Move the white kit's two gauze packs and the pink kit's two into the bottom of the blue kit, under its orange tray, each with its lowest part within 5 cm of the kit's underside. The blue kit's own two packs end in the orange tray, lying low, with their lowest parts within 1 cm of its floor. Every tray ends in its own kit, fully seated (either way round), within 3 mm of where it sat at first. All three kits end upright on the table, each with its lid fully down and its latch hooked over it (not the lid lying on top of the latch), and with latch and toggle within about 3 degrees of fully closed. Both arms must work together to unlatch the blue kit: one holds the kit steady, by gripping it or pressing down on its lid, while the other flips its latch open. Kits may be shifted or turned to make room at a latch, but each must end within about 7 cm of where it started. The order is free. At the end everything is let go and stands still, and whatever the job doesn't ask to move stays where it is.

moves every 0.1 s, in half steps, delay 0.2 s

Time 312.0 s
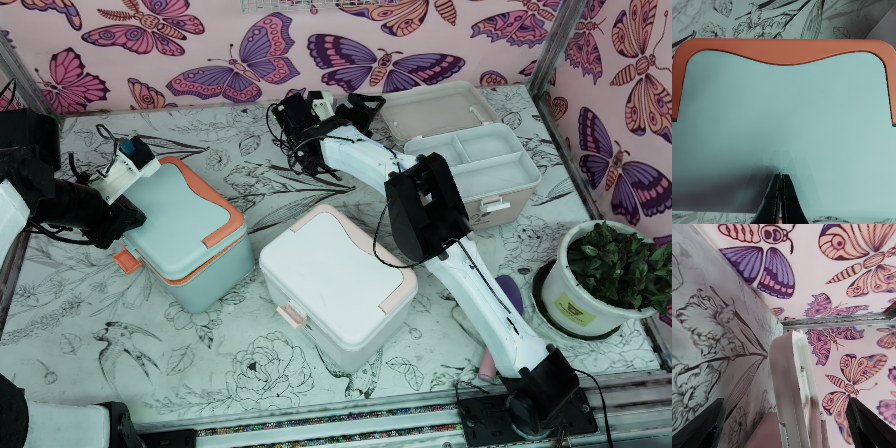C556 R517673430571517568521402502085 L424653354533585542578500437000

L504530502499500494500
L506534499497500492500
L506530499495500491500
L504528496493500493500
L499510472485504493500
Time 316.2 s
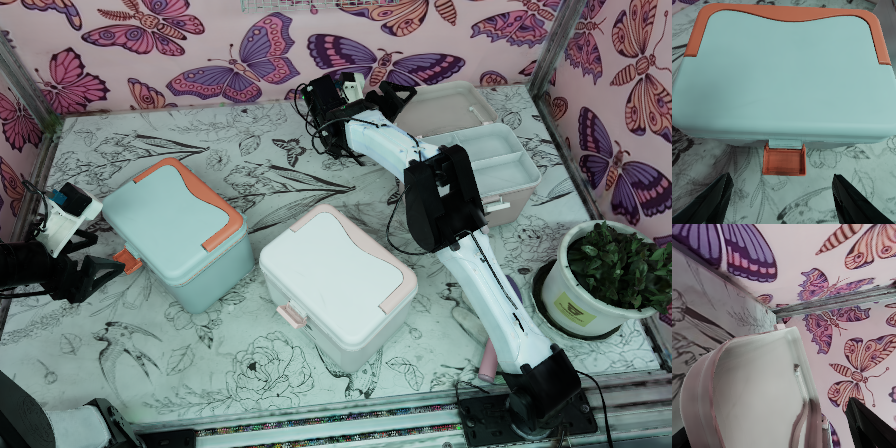C556 R532669435578516561528404490085 L412658342549566556578495437072

R509406465559514530500 L515536515515504495500
R514414457557516530500 L519540510509504495500
R512418457557516532500 L518528506504504496500
R515424453553516529500 L514516503
R515426451551518531500 L510506503
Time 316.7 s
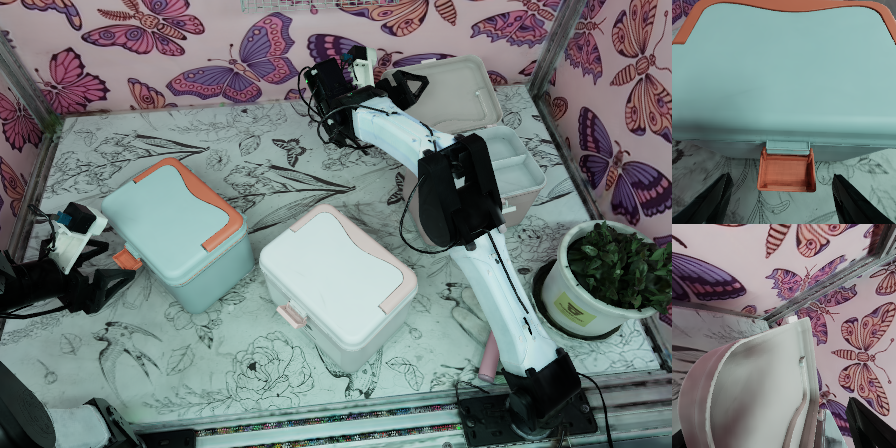C556 R534656431578515561544418464085 L413666344553558561578496437072

R515422449553518533500 L512506501
R515424445555518535500 L512506499
R513458443549516533500 L512506499
R512484441540514528500 L510506499
R510490441540512528500 L506504499
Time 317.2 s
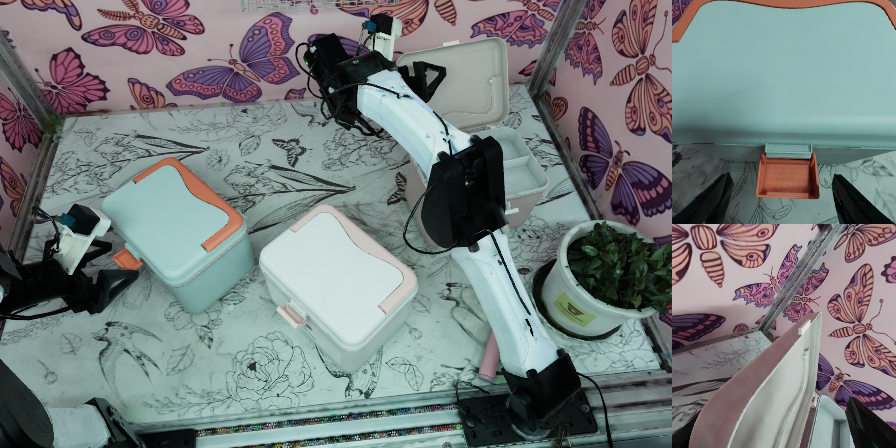C556 R537640424580516558557447437085 L414667344553558562577497436072

R510486437539510530486 L504502498
R513480431541508532486
R511476423541504536486
R507480424542500542493
R497496425529488537517
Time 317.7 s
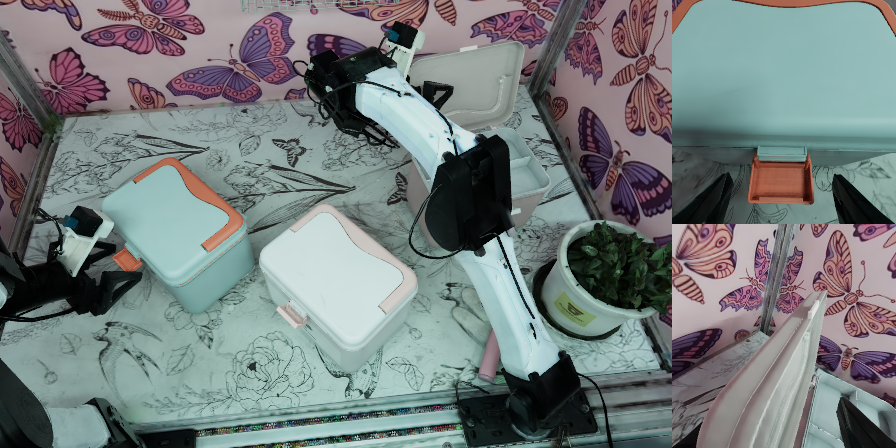C556 R539638414581518556559475423070 L415668344554557562577496436072

R485512428515478530520
R452520453504464524511
R422522480496454522500
R412528498490448519500
R419532502485444515500
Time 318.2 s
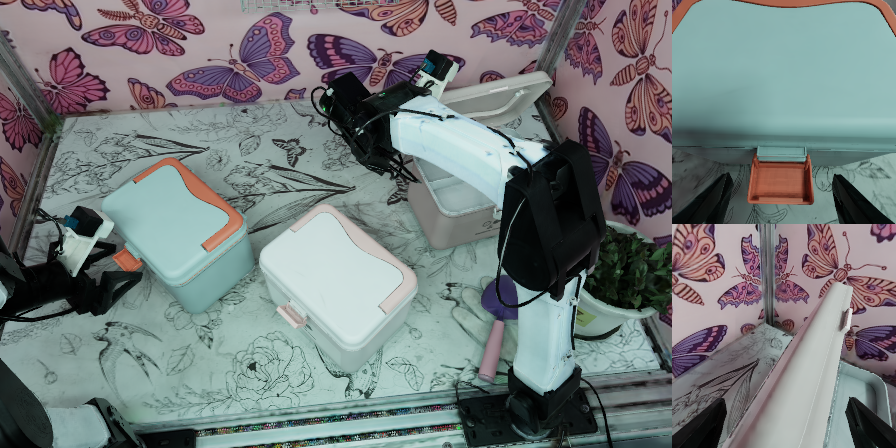C556 R541637396571526566569495428085 L415668344554557561577496436072

R444538493483442510500
R461536484481442510500
R472538479481440510500
R474536479483440510500
R478540478483438508486
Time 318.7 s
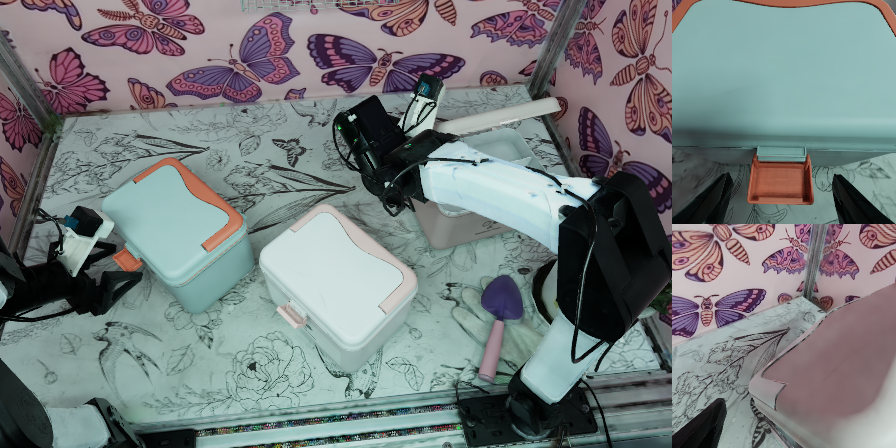C556 R535644390545540580588494453085 L415668344555557561577496436072

R480542478483438506486
R482540474484438504492
R485540470484438504500
R491542465484438502500
R494544461482438502500
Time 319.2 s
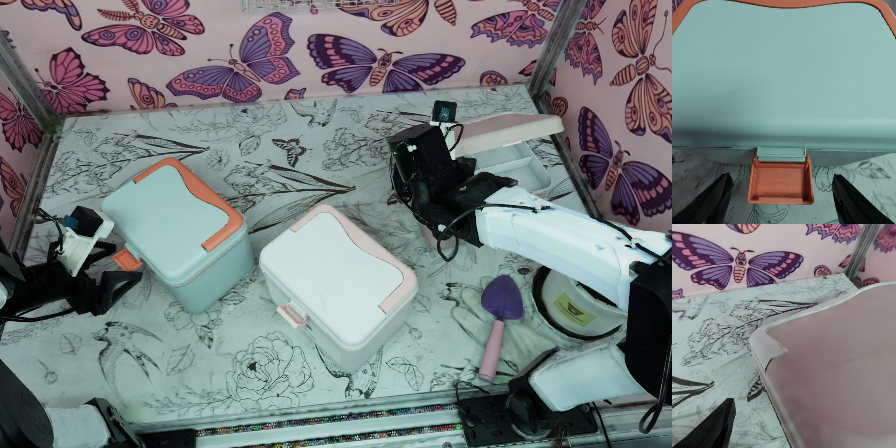C556 R538653382516552584599495485071 L415667344554557562577496436072

R498536458484444500469
R500526456486452501469
R501516452490458501484
R503514448490462499500
R511518443486470499500
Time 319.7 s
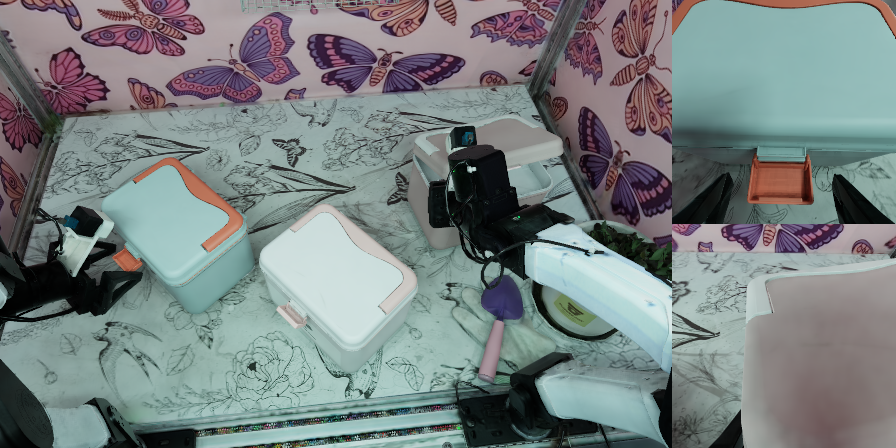C556 R544659372493561579599496512041 L415667344554557562577496436072

R518524437482476496500
R512506435480474494500
R504486432478472494500
R516466457471476493522
R534452483465484491522
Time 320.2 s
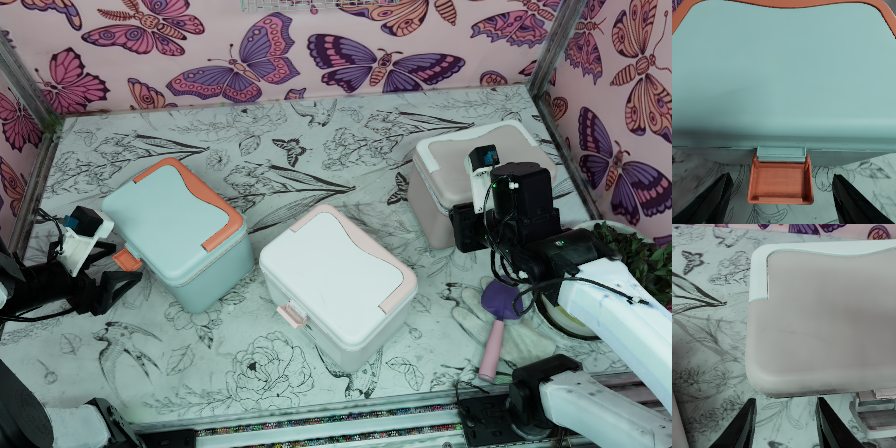C556 R551659361484566574597497524041 L415667344554557562577496436072

R526468496471490493512
R526500496461488492500
R529522491453488491500
R530508497461490492500
R522496506472492495500
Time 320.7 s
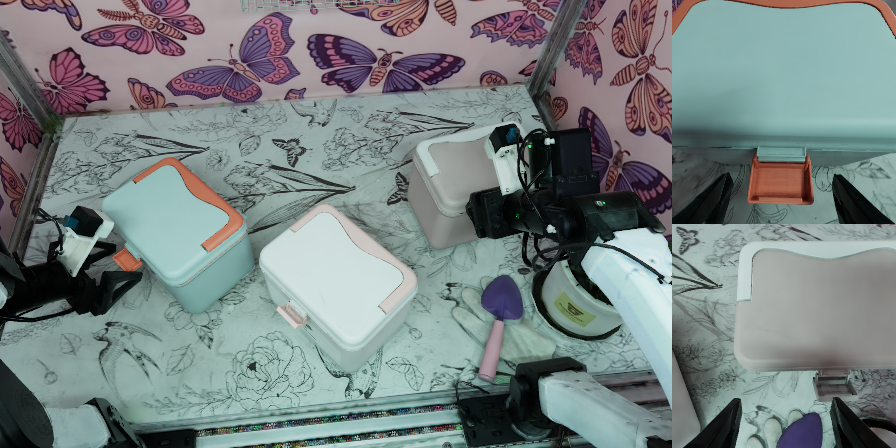C556 R558651360486578561596496527062 L415667344554557562577496436072

R509498507480492498500
R507498513484494500500
R509496515488496501500
R505494515490496501500
R502494516492494503500
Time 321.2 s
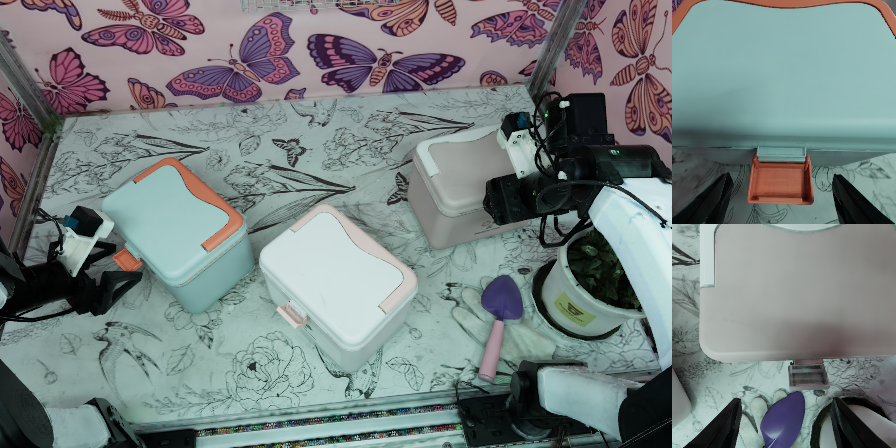C556 R565650362490586549596496527062 L415667344554557562577496436072

R502494516492496503500
R502496518492496503500
R498496516492496503500
R497498512494494503500
R493500507496494504500
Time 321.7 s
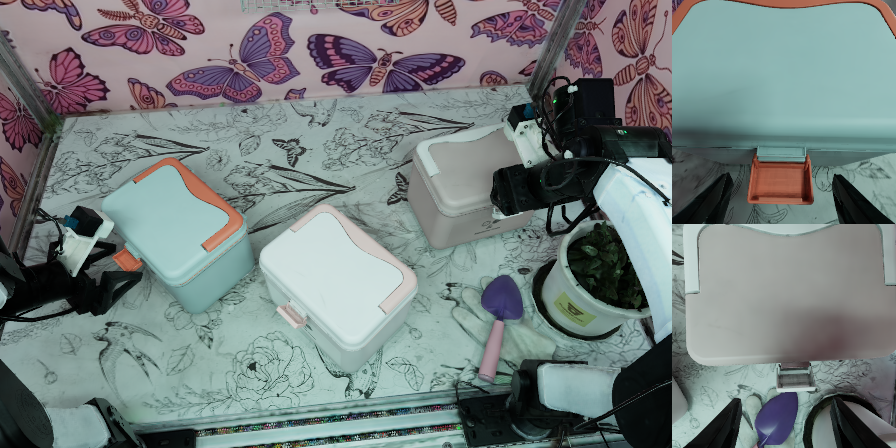C556 R567649364491588546597496526062 L415667344554557562577496436072

R491502505496494504500
R489502507496494504500
R489500507496496504500
R491500507
R493500505
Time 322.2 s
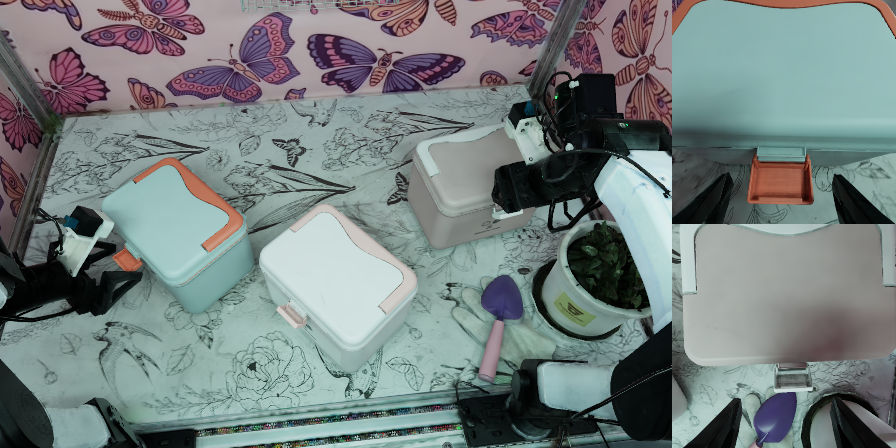C556 R568649364491589545596497526062 L415667344554557562577496436072

R496500502
hold
hold
hold
R499498508518498504514 L500500500500500500460
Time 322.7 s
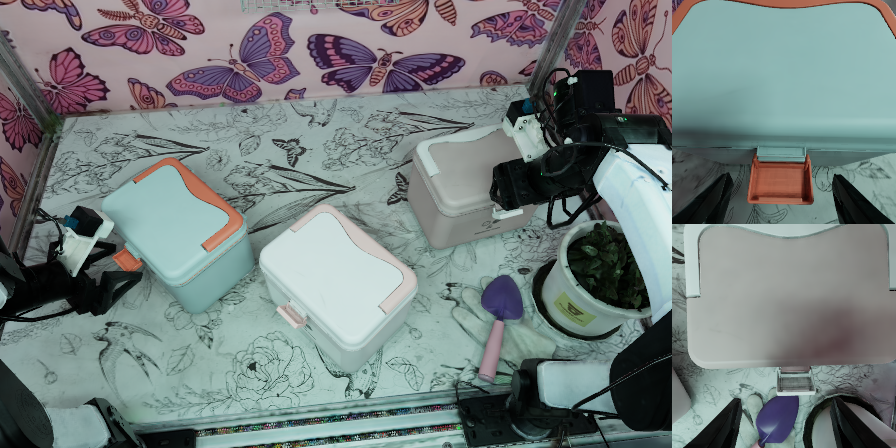C556 R567649365489589543596499527062 L415667344554557562577496436072

R496496516533494509514 L500500502500500500460
R499502512547494513508 L496506496485498509477
R501500508555494515500 L493510489472496517488
R501496510561494516500 L489508487461494528488
R501492512563492516500 L487508485455494534488
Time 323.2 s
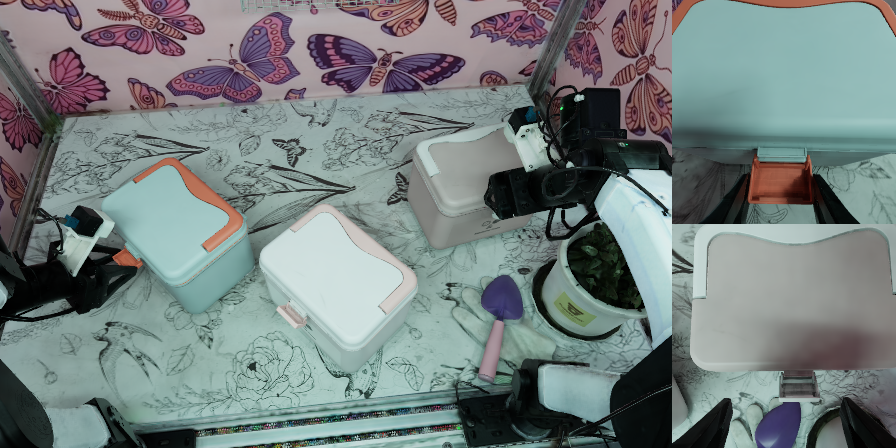C556 R567651364484583553596500529076 L415667344554559561577496436043

R501492512563492514500 L486508483450492537490
R501492510563492514500 L484506480450492539490
R503490510565494512500 L482506478448492541490
R505486509567494512500 L480504478448492541490
R509488511569496509500 L478502480448492541490
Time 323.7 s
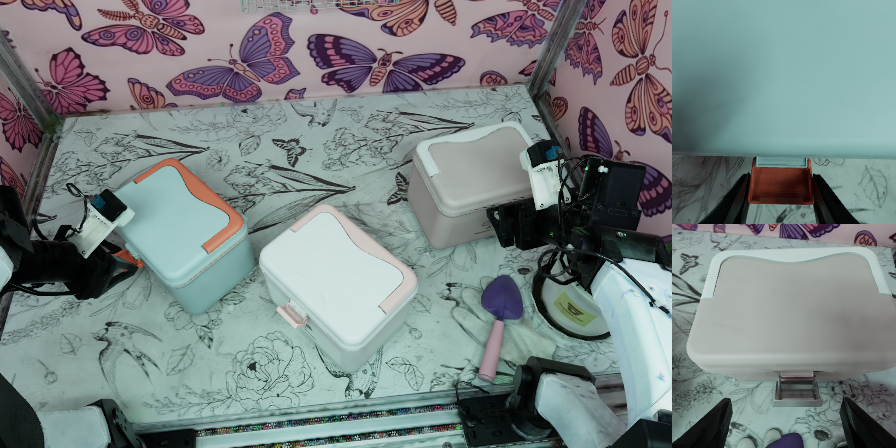C556 R569656361477561576596500529076 L415667344539581545577498436043

R513490513570500507500 L478500478450490541490
R504510518550500507500 L487498491456494538490
R498534520527500509500 L494494501463498533490
R497544512505502511500 L494494503474498524490
R491560505489502513500 L492496499485496513490
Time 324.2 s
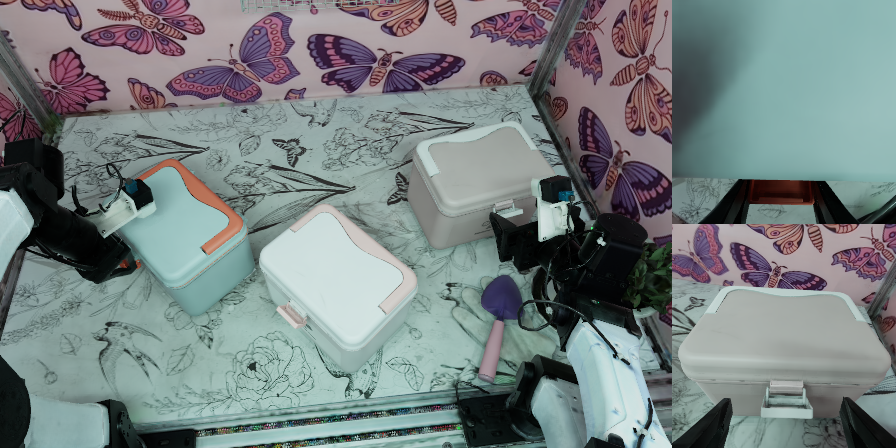C556 R571658363474527593595491529076 L415666344517596521576501435043

R484574498478502516500 L491496493491494507490
R487576493474502516500 L491496493494494503518
R493572487474506516500 L491496493494494503518
R502566482475510514500 L490496495494494503514
R502568480475510514500 L490498501497496506500
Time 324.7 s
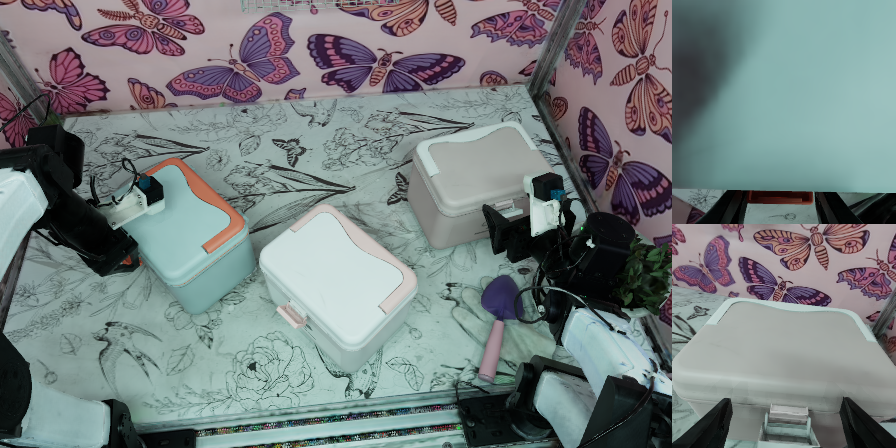C556 R569659367470521593594488533076 L416666344512598514576500435052

R502566480475510514500 L492502503
R502566480474508516500 L494504503
R502566480474508516500 L498478498502504496500
R502564480475508514500 L501456492505508490500
R502564480473508513500 L505454490505508490500
